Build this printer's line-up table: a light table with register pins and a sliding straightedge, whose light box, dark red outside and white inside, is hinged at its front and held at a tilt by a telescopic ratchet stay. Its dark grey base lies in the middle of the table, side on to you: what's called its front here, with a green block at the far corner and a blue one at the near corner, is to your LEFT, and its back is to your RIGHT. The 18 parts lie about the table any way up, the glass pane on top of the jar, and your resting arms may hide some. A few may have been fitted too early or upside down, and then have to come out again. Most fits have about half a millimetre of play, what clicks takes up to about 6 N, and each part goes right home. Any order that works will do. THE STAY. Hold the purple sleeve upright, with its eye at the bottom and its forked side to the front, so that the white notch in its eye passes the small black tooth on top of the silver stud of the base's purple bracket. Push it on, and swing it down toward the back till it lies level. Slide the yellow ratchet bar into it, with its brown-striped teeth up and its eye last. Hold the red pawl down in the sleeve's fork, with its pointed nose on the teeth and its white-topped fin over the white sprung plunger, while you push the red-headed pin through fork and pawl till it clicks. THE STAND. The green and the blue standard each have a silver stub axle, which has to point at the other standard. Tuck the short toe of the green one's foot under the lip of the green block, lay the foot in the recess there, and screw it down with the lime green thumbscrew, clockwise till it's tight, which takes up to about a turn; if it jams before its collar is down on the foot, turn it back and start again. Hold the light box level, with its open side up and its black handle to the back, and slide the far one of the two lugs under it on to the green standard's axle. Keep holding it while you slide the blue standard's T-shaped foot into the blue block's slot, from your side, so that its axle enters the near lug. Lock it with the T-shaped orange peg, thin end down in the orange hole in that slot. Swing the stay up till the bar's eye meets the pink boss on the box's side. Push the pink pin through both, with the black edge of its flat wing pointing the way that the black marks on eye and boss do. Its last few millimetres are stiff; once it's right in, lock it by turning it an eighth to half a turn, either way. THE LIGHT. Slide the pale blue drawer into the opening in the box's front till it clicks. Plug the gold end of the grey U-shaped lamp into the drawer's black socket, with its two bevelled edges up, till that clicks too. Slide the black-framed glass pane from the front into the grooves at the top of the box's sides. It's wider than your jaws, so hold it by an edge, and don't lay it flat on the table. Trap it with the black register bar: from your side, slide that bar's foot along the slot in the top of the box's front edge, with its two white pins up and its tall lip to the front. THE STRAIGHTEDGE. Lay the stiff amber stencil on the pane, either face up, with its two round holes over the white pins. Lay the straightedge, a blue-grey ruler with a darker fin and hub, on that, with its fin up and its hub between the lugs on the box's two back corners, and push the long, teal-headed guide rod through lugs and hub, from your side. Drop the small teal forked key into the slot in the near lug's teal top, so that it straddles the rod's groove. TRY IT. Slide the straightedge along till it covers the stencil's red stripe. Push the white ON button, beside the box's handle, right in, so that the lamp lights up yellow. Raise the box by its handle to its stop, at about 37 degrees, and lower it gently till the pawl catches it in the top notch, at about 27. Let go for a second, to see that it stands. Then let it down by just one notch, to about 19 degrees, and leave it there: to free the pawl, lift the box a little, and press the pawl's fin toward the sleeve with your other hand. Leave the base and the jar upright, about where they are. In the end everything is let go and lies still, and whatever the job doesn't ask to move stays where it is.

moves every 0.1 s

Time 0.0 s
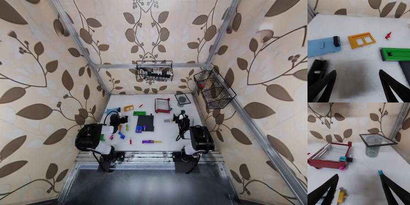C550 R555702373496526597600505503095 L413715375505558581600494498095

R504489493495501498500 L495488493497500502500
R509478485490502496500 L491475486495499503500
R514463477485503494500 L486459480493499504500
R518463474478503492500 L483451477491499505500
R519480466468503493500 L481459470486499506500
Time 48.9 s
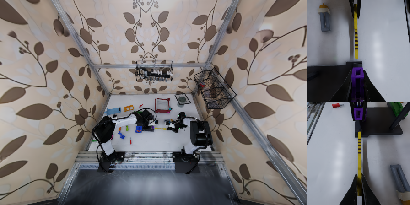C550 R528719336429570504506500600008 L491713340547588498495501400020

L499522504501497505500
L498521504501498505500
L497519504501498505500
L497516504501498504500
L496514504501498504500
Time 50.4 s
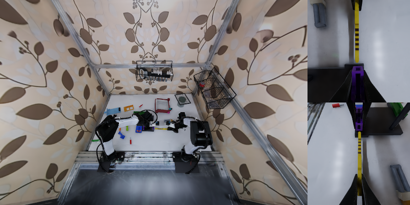C550 R528719336429570504506500600008 L492718340545589500496502400020

L497501500
L497501500
L497501500
L497500500
L497501500
L497500500
L497500500
L497500500
L497501500
L498500500
hold
L500501501500500500522
L501503500500500499522
L505500498499500497512
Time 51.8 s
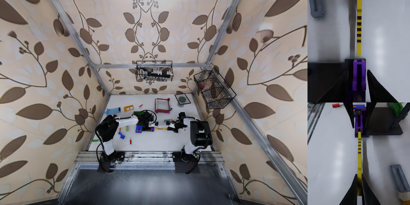C550 R528719336429570504506500600008 L488721341539592502498503400041

L513495496498502494500
L517492497498502493500
L518492496498502492500
L518491496498502492500
L518491496498502492500
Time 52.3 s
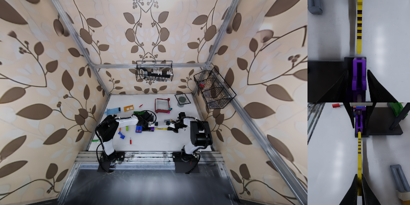C550 R528719336429570504506500600008 L487721341538592502498503400041

L518491497498502492500
L516492498498502493500
L513492498499501494500
L510493499499501495500
L506496499
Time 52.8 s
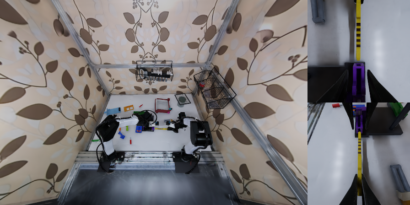C550 R528719336429570504506500600008 L491720341544590500497502400041

L503497499
L501498500
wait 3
L498494500
L496489500
L495482500
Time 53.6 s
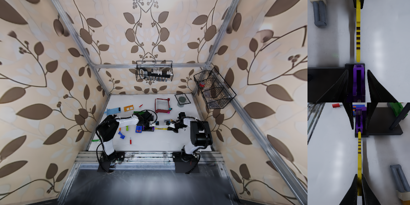C550 R528719336429570504506500600008 L492719341545589500497501400042

L493478500
L489472499
L487469499
L474467497499497500500
L462467498497494499500
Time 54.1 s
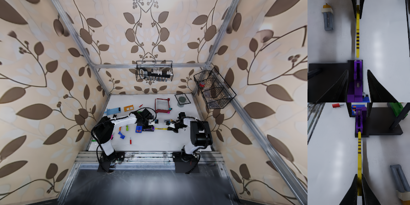C550 R528719336429570504506500600008 L489709341546589501498502400042

L441467498496489497500
L427470493493487496500
L418474488493485494500
L419474487493485492500
L425476484495486490500
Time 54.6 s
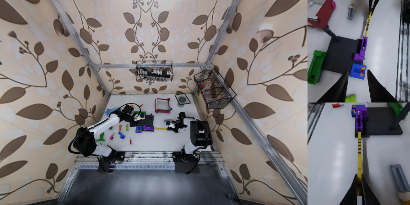C550 R528719336429570504506500600008 L461694343554583512522499403042

L431477483496487489500
L438481481497489489500
L444483481498490489500
L450485480500491490500
L455486480501491490500
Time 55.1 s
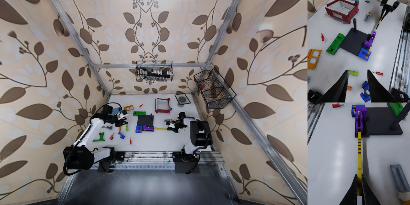C550 R528719336429570504506500600008 L434684343560575529545498411042

L458485480502491490500
L460485482503491489500
L462483484505491490500
L463478486508491490500
L466476488510491491500
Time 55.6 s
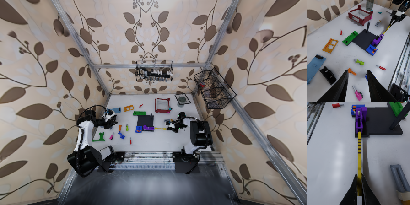C550 R528719336429570504506500600008 L413677341558566548563500423042

L467476489511491492500
L484485490507496493500
L498491491504500494500
L508496492501503495500
L508497494500502496500
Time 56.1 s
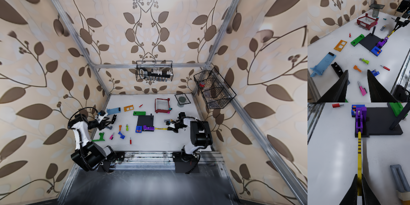C550 R528719336429570504506500600008 L405673340557560557569504428042

L507498495500502496500
L506498495499501496500
L504499495499501497500
L503499497
L501500498
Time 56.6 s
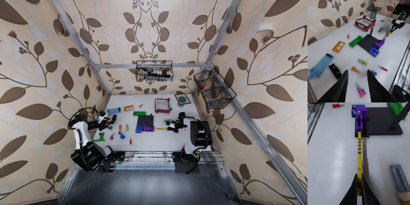C550 R528719336429570504506500600008 L407672339559558556567502426042

hold
hold
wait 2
R498500500
R497500501500499500493
R496500501
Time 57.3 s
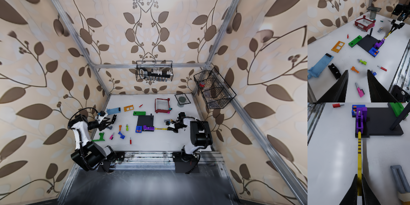C550 R527719336429570503505500600008 L407672338560558556567501426042

R495500502
R497500503
R498500504
R499500504
R499500504
R499500504
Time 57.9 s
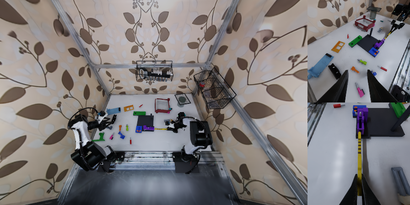C550 R527719336429570503504500600008 L407672338560558556568501426042

R499500503
R500500503
R500500503
R500500502
R500500502
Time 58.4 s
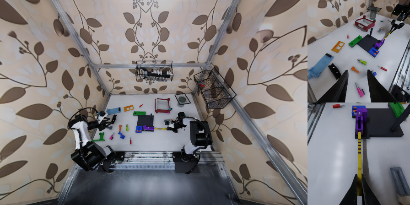C550 R526719336428570503505500600008 L407672338560558556568501426042

hold
hold
R499501500
R498501500
R497501500
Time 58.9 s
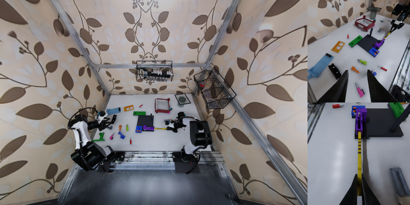C550 R526719337428570503505500600008 L407672338560558556568501426042

R496500500
R496500500
R496500500
R498501500
hold
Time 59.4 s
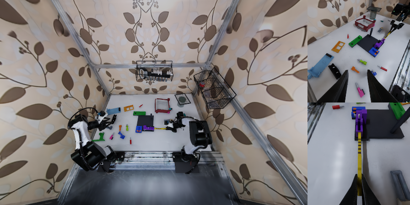C550 R524719337428570503504500600008 L407672339560558556568501426042

hold
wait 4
R501501498
R501501498
R501501498
hold
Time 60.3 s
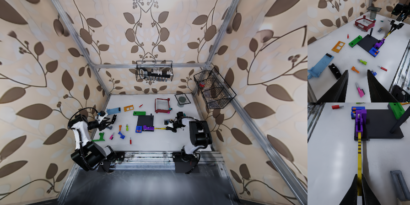C550 R524719337428570503505500600008 L407672339560558556568502426042

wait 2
R498499499500499500493
R495498499
R494498499
R492498500
R491498501
R492498502
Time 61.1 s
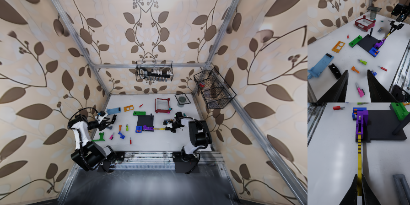C550 R522720336428570502503501600008 L407672339560558556568502426042

R492498502
R492498503
R493498502
R493498502
R492498502
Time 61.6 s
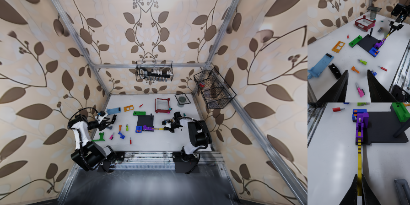C550 R519720336428570501504502600008 L407672339560558556568502426042

R493498502
R492498502
R492498502
R492498502
R492499501
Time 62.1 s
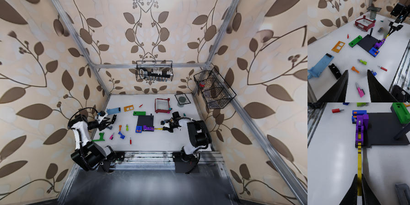C550 R516719337428570502504502600008 L407672339560558556568502426042

R491499501
R492499501
R492498501
R491499501502500500493
R492499501
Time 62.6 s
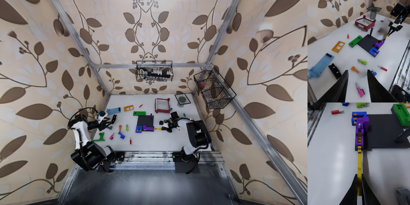C550 R513719337428570502504502600008 L407672339559558556568502426042

R491499501
R491498501
R492498502
R491499502
R491499502
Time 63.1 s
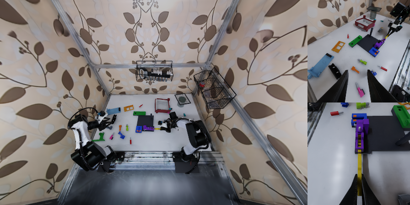C550 R510719337428570502504501600008 L407672339559558556568502426042

R491499502
R491498502
R490498502502499501493
R491498502
R493498502
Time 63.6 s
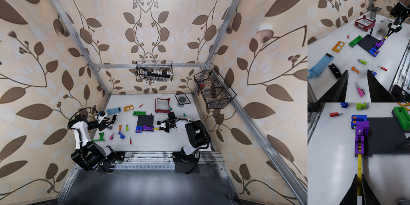C550 R508719337429570503505501600008 L407672339559558556568502426042

R495498502
R496498502
R496499502
R496499502
R497499502
R498499501
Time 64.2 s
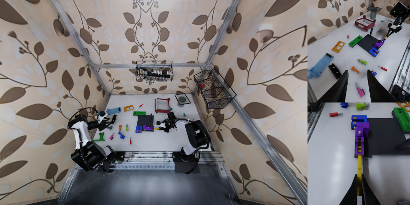C550 R507719337429570503504500600008 L407672339559558556568502426042

R498499501
R498499501
R498499501
hold
hold
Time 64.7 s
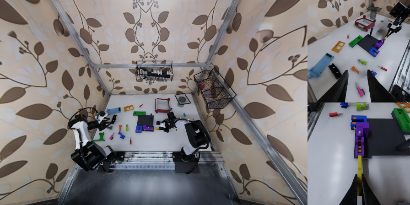C550 R507719337428570503504499600008 L407672339559558556568502426042

hold
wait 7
R500499500500500500523
R501500500500500500523
R502501501500500499517
R503503502
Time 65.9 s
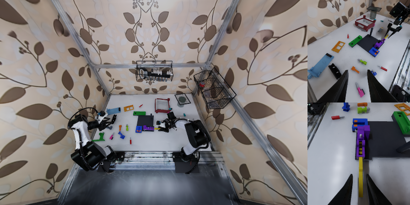C550 R506719337427568502503500600029 L407672339559558556568502426042

R506501502501501497500
R509500502501502497500
R511497502501502497500
R513495502500502497500
R515492502501502496500
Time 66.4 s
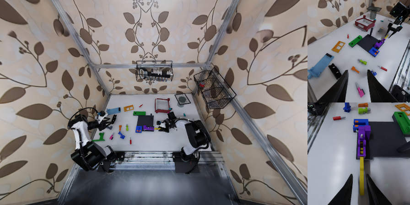C550 R507718336426567501502501600029 L407672339559558556568502426042

R515490502501502496500
R512488499499502495500
R509487497496503494500
R501486495492505491500
R495487492489507489500
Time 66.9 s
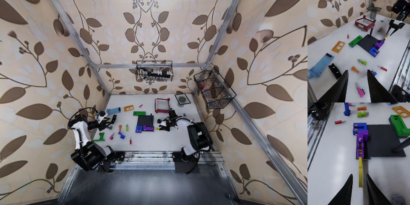C550 R507712337427568500504504600029 L407672339559558556568502426042

R487487488485511485500
R483488486481515481500
R474484484478522475500
R468482483476528470500
R461486480476536465500
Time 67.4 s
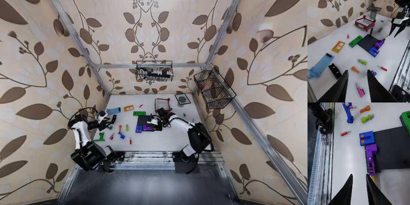C550 R489700329439578491515523596029 L407672339559558556568502426042

R461494479476542461500
R461506479481549459500
R462512482488553459500
R461522484497556462500
R459528487505558465500
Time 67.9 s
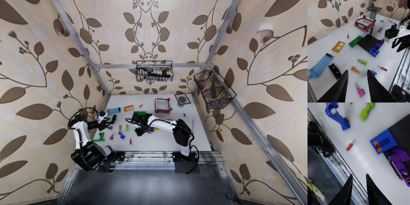C550 R459700316469595491563527572029 L407672339559558556568502426042

R460536491512558472500
R459540495519557478500
R469537501522550485500
R473531507523544491500
R492516516520532494500
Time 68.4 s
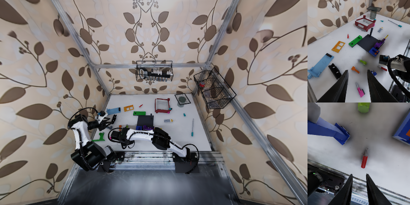C550 R436716306488599511594508533029 L407672339559558556568502426042

R504504522517522495500
R513497524514514495500
R512496523512509495500
R511497522511506495500
R510497521510505496500
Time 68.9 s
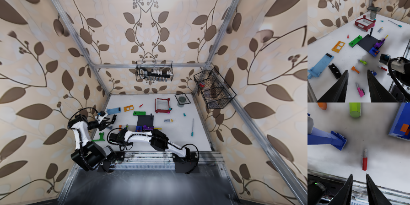C550 R436716307491598518598505521029 L407672339559558556568502426042

R509499517509503496500
R508501514508502496500
R506501512506502497500
R504501509504501498500
R502501506
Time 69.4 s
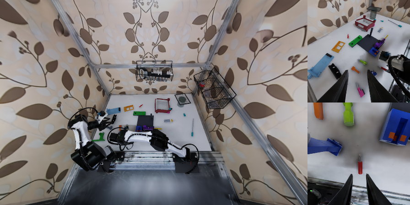C550 R438716311495597525598500519029 L407672339559558556568502426042

R500501502
hold
hold
R499500498
R499500498
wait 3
R500508501499499500510
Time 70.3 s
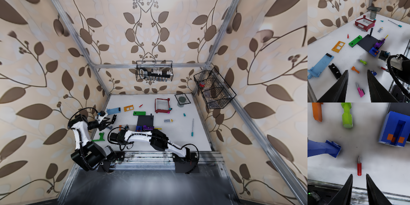C550 R438716312496597526598500518031 L407672339559558556568502426042

R500515503499499500510
R501516502499498499505
R501518503
R500517504
R500517504
